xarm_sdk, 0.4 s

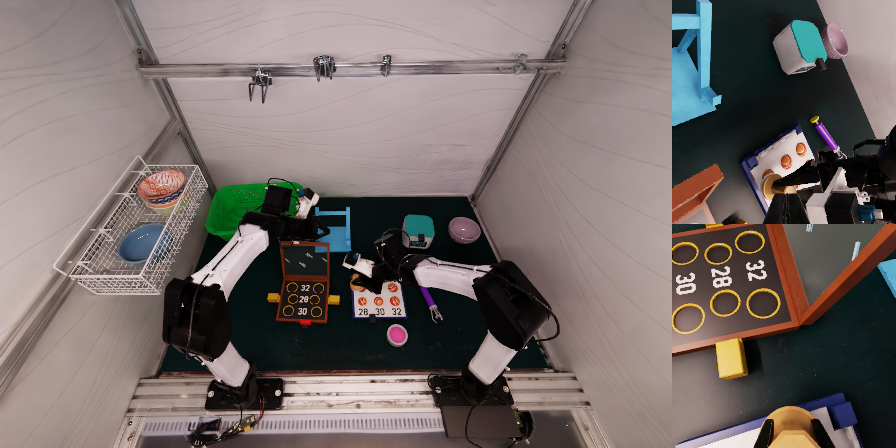R 304 -9 85, 21 66 -72, 96 -28 2, 22. L 380 86 242, 32 -75 -57, -43 -66 62, 0. Camera -129 57 874, 65 0 -76, -1 -100 -1
right.set_servo_cartesian([303.8, -9.1, 84.6, 178.4, -44.0, 74.8])
right.set_gripper_position(195)
left.set_servo_cartesian([380.5, 85.8, 242.1, 132.5, -32.2, -2.9])
left.set_gripper_position(0)

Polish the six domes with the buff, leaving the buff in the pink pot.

right.set_servo_cartesian([308.8, -10.7, 74.9, 178.2, -43.9, 74.7])
right.set_gripper_position(0)
left.set_servo_cartesian([380.4, 85.8, 242.1, 132.5, -32.2, -2.8])
